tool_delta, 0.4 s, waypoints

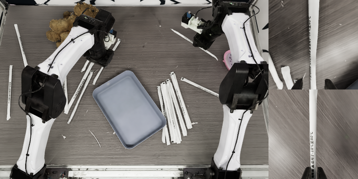R 256 778 463, -22 97 14, 60 2 80, 7. L -131 799 383, 0 100 -2, 89 -1 -45, 27. Camera 843, 0 95 32, 100 0 0

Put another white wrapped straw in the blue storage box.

R500500500500500500499 L500500531500501500501
